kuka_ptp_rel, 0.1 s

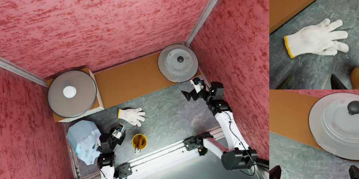R joints -17 75 53 -23 -30 -24, 364 -333 196, 74 27 -62, 34 -94 -1, 97. L joints -10 64 28 -13 27 27, 267 178 104, 50 -55 -68, -75 -67 -1, 55. Camera 250 77 1064, 25 -8 -97, -34 -94 -1

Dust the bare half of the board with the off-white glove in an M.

R: GRIP(96.9)
L: PTP_REL {A1 0.02, A2 3.47, A3 1.14, A4 1.68, A5 2.41, A6 3.33}
L: GRIP(50.6)
